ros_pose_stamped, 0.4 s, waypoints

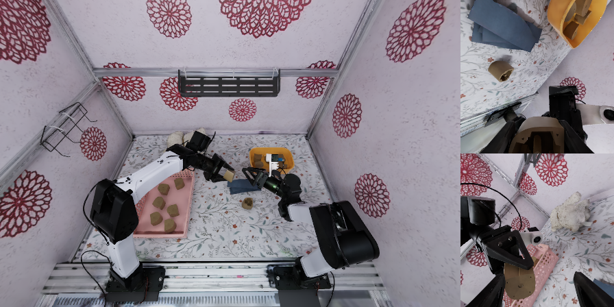R 355 -119 200, 57 82 4, 57 -35 -74, 71. L 349 -36 185, -2 -79 -62, 55 -52 65, 44. Camera -52 -41 799, 64 -1 -77, -1 -100 0
right_pose: {position: {x: 0.3549, y: -0.1194, z: 0.2003}, orientation: {x: -0.690, y: -0.044, z: -0.448, w: 0.566}}
right_gripper: {position: 0.0713}
left_pose: {position: {x: 0.3489, y: -0.0360, z: 0.1853}, orientation: {x: 0.861, y: 0.257, z: -0.134, w: 0.417}}
left_gripper: {position: 0.0442}

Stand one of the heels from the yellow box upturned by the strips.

right_pose: {position: {x: 0.3648, y: -0.1274, z: 0.1963}, orientation: {x: -0.740, y: 0.067, z: -0.227, w: 0.630}}
right_gripper: {position: 0.0718}
left_pose: {position: {x: 0.3276, y: -0.0296, z: 0.1536}, orientation: {x: 0.955, y: 0.166, z: 0.040, w: 0.242}}
left_gripper: {position: 0.0302}
